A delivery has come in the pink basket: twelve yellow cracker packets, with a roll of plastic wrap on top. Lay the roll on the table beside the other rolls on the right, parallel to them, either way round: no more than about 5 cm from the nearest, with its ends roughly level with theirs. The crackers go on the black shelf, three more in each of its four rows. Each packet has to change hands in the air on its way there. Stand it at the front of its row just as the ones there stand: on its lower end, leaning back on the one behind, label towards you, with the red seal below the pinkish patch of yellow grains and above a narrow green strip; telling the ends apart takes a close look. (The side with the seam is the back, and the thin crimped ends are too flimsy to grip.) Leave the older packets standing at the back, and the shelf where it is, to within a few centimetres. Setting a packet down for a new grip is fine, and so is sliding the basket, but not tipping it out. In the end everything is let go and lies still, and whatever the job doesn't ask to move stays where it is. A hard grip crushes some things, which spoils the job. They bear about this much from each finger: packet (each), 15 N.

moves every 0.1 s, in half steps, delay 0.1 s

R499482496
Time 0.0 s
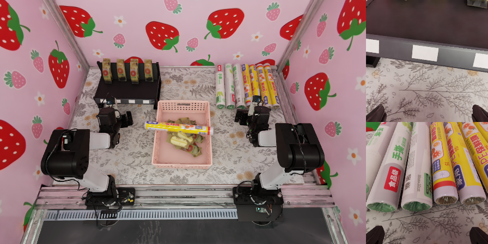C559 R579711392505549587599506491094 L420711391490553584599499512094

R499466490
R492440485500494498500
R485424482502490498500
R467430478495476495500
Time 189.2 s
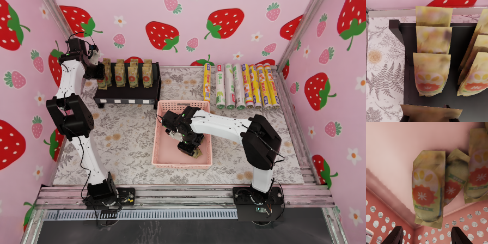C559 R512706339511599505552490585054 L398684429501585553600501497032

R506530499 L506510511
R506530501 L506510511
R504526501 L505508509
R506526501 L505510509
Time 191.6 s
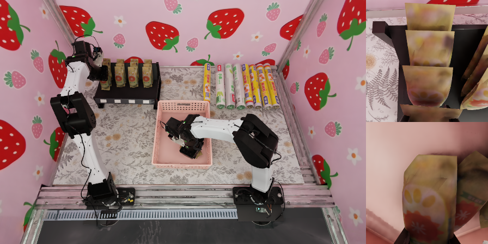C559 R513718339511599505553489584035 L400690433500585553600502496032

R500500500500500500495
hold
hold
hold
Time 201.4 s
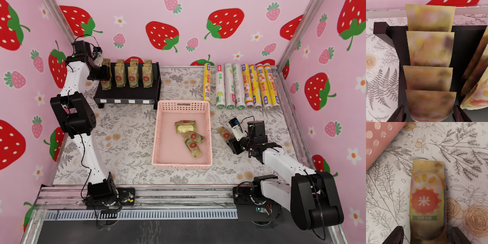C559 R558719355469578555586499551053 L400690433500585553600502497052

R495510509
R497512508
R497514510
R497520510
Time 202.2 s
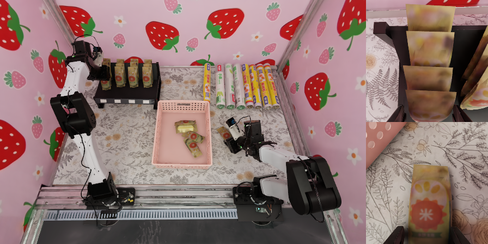C559 R556722358467577555585499552050 L400690433500585553600502497052

R504508501497506496495
R504508499497506496495
R504508497496504497495
R506508499498504498495
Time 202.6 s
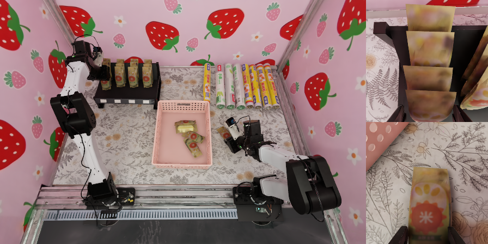C559 R556722358468577555586499552043 L400690433500585553600502497052

R506506499498504498495
R504504499498502500495
R502500500500502500495
R500500500500500500495
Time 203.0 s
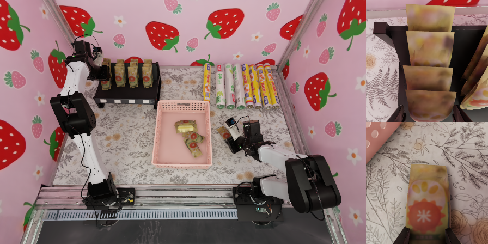C559 R556723358469578555586498550035 L400690433500585553600502497052

R500500500500500500495
hold
hold
hold
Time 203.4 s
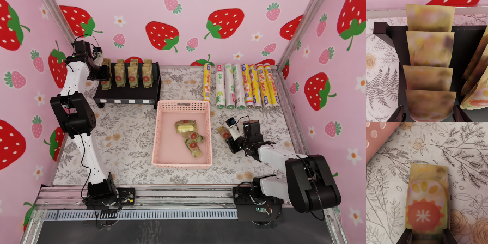C559 R556723358469578555587499550031 L400690433500585553600502497052

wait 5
R501482496 L499486492
R503464494 L500470484
R507438491 L501452474500500500512
R509416493 L501432466502500500512
R497396496502498500500 L514410452500498498507
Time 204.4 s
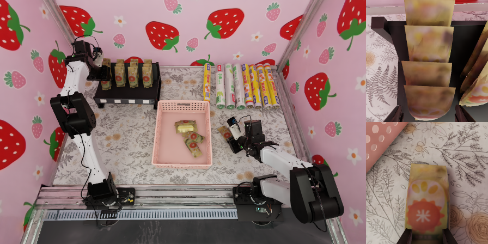C559 R557717357470577556587498550031 L400690431501586551600501497060

R483390492504496497500 L528392440499496494500
R457414496506496497500 L550402439494494489500
R442438504509498495500 L570428438490492483500
R437458514511504494500 L581458439483490480500
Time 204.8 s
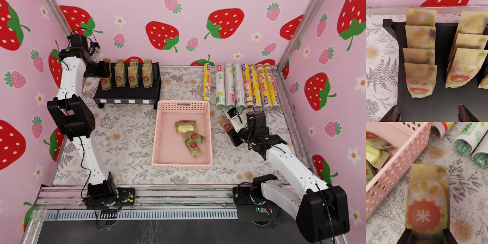C559 R550700358467572560584494554031 L406676425503587550600498498063

R462468519509508495500 L560480450484490484500
R460456536518512498500 L556482452483490482500
R451444545526512501500 L558474452485488482500
R430436552532508500500 L572472450485486480500
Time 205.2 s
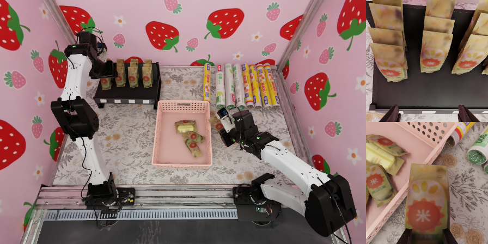C559 R543700358469573561583490554031 L415677420507590542600492502063

R448442545529508502500 L561474458488490483500
R448438551529510504500 L565472455487490481500
R442438552531510504500 L562468453487488480500
R425436554535508503500 L572470448485486478500
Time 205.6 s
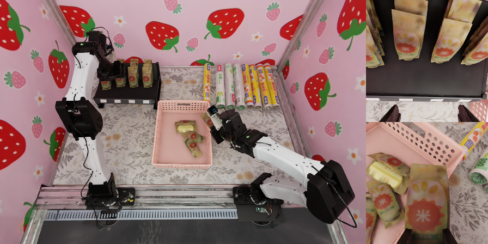C559 R534696362470568567583483554031 L425676416512593536599485507063

R439442544529506506500 L556472454487490481500
R442442548531508506500 L562472453487490481500
R436438551533508506500 L562468451487488480500
R418440553535506505500 L572468448485486478500
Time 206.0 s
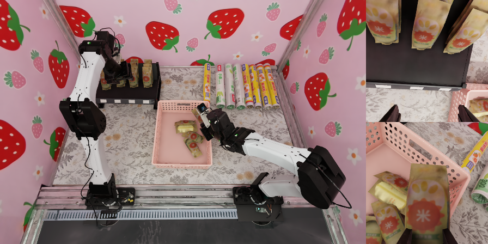C559 R524694367471561574582476552031 L435675411518594529597478513063

R435444543529506506500 L559468456487490481500
R439444544531506506500 L560466454487490481500
R434444547535506505500 L562468451485488480500
R416446550537504503500 L571476446481486478500
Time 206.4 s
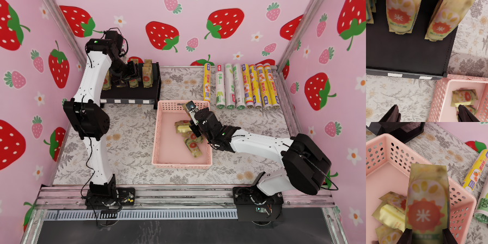C559 R513691372471553580582470549031 L445673407524594524594471518063

R435452539531504504500 L556478454485490482500
R435448541531504504500 L559476456485490482500
R433448543533504504500 L557474456485488480500
R421454545535504503500 L560472454485488480500
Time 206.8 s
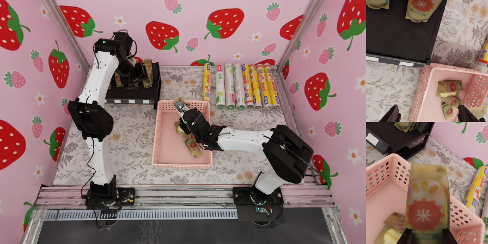C559 R503690376471544585581464546031 L456673402530594518591466525063

R438460533529502502500 L549476459488492483500
R451460529525504505500 L541476460488492485500
R457454528525504505500 L531476464490492487500
R455456528523504505500 L528476466490492487500
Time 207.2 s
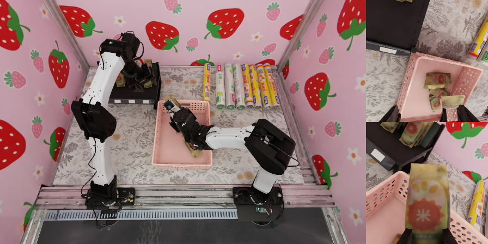C559 R494690380471536589580458543031 L464672398535592514587462530063

R459464522521502503500 L528476466492494489500
R466468519517502504500 L524476469493496491500
R476470515515502504500 L514478472493496493500
R478470515513502504500 L510480472495496493500
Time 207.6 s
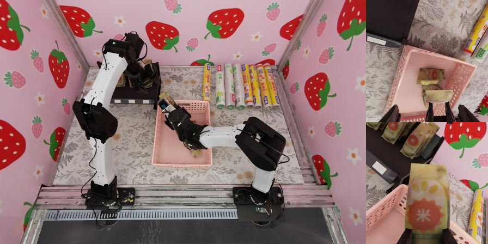C559 R489689383471531591580456541031 L468672396538592512585460534063

R478472513513502504500 L511480474495496493500
R474472514513502504500 L513480474495498493500
R472474514513502504500 L517480474495498493500
R475474511510502503500 L515482476495498493500
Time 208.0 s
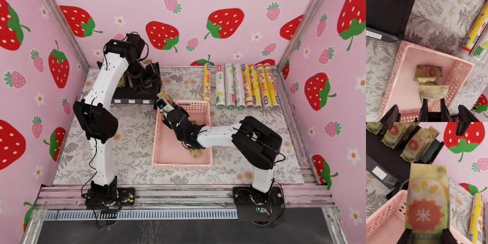C559 R487688384471528591580455539031 L470671395540591511584459536063

R481474511510502503500 L509482479497498494500
R487474508508504503500 L503482479
R489476508507504505500 L500484482
R489478506507502505500 L500484482
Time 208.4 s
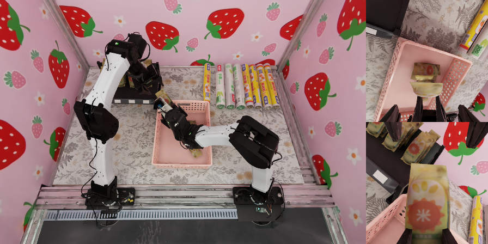C559 R485688385471527592580454539031 L471671395541591510583458537063

R491480505506502503500 L500484482
R493484505504502503500 L500486486
R494490503 L501492490
R498494502 L499500494
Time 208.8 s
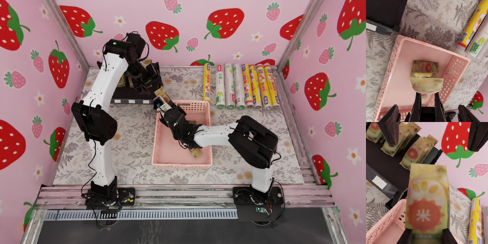C559 R484686385471524593581454537031 L471669393542590511582457537063

L500506498
L500504500
L500504500
hold
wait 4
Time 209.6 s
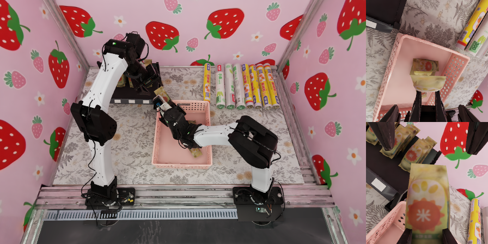C559 R484685385472523593581454536031 L471668392543590510582457537063

hold
hold
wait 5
L500504502
L500504502
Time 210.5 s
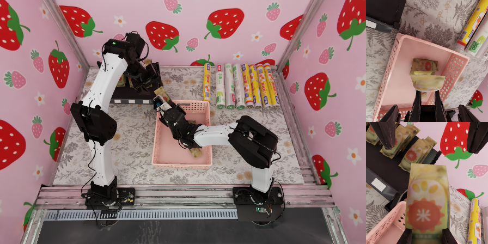C559 R484685385472523593581454536031 L471668392543590510582457537063

hold
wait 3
L508516503
L517530506
L517532506500502502500
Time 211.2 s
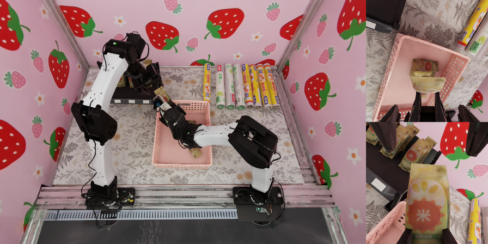C559 R484685385472523593581454536031 L472670392543590509582457537063

L515530508
L512524513
L510530511
L509524509
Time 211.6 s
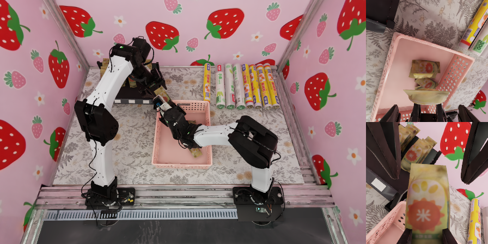C559 R484685385472523593581454536031 L475676393542590507583459537063

L505510509506498499500
L503504510506498499495
L503506508506498499495
L503510506504498501495
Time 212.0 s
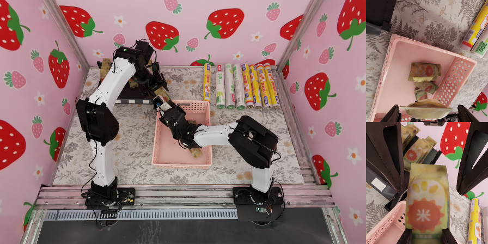C559 R484685385472524593581454536031 L476678394542590507583458536061

L504514503504498501495
L503508504504498501495
L500504502504498499495
L496498503506498499495
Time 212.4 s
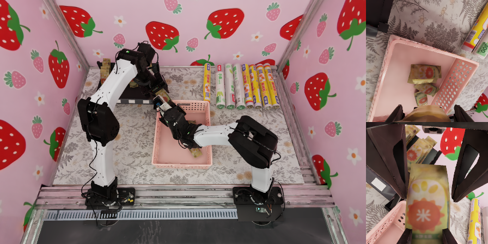C559 R484685385472524593581454536031 L478681394542590507583458536053

L496496503504498499495
L496494501504498499495
L496488501506498499495
L496490501506498499495
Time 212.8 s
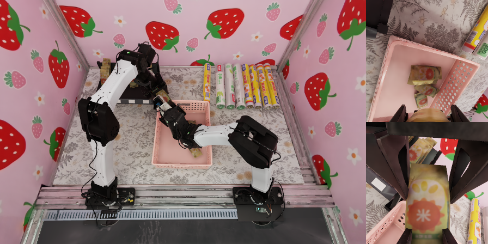C559 R484685385472524593581454536031 L478682394542590507583458537047

L496488499504498501495
L496486501504498499495
L498490500504500499495
L498494500502500500495
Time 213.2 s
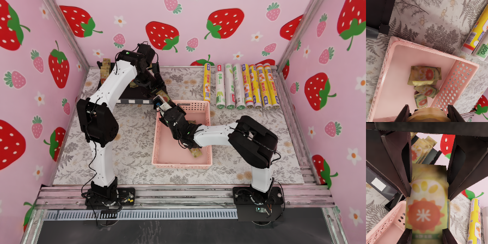C559 R484685385472524593581454536031 L477681394542590509583458537040

L498498500500500500495
L500498500500500500495
L502498500500500500495
hold
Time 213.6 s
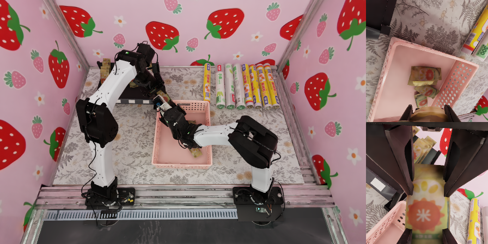C559 R484685386472523593581454536031 L477681394541591510583458537033

hold
hold
R500500500500500500529
R500500500500500500530
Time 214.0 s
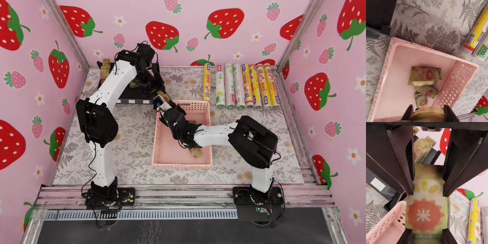C559 R484685386472523593581454536038 L477681394541591510583458537032

R500500500500500500516
hold
hold
hold
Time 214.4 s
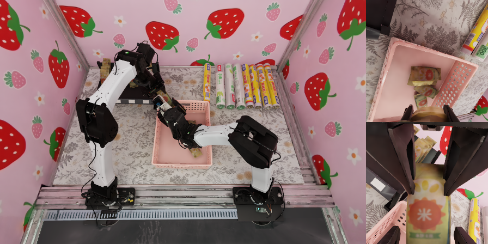C559 R484685386472523593581454536060 L477680394541590510583458537032

R510504481 L493500509
R519508463 L486498518500502502500
R531514441490502497500 L472500530503504504500
R539502432482506498500 L460514536499506508500
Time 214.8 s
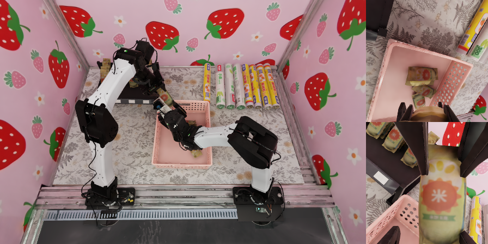C559 R485689383472526592579452538060 L477676395542590513583456535032

R541490442469512498500 L441530540500508516500
R545494458461518495500 L428538538499512522500
R546512468452520490495 L415538531504516528500
R544520470448522487495 L407534531506518531500
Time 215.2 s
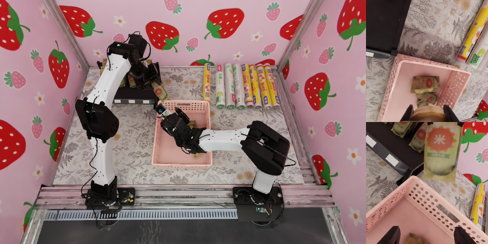C559 R488688374474540588579456543059 L470674402539590517585457531032

R548524463444520485495 L403534529509520535500
R549526459444518485495 L402534533511520537500
R551530457441518484495 L402536535511520537500
R553538459439518482495 L402534537511520537500
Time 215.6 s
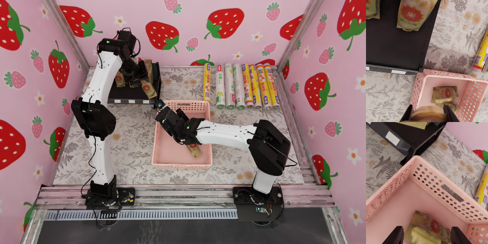C559 R491689370482561577580463547052 L456673407529593523591466522032

R553542459439518480500 L401530542513520537500
R552548455439518478500 L401528545513522537500
R554548450437518478500 L401528547515522536500
R552540451437518478500 L402526549517522536500
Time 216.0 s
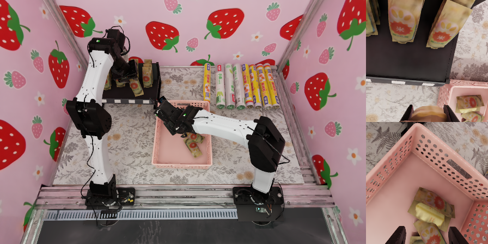C559 R495691366492580559581471551048 L442673411517594529597478513032

R552536451439518478500 L402530551515520536500
R552532449439516478500 L404530549515520534500
R553532444439516478500 L414534550512518531500
R553530444437516478500 L424544550510516527500
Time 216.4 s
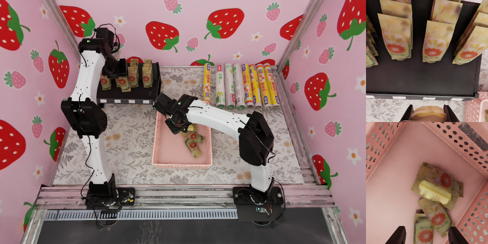C559 R498695362501593536583479552048 L428674417507593537600491504032

R551526445439516478500 L442550548507512519500
R549524445439516478500 L456560546502510516500
R545526448447514481500 L467562541497508510500
R542526452455512482500 L474564534495506509500
